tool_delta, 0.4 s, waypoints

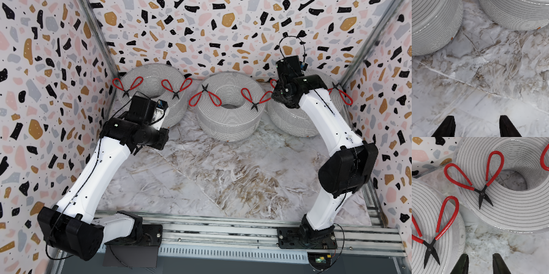R 299 684 597, 23 79 57, 89 6 -45, 21. L -155 700 433, 19 86 48, 93 0 -37, 42. Camera 931, 0 85 52, 100 0 0

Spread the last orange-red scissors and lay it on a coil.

R496499508498499500501 L500500500500500500501
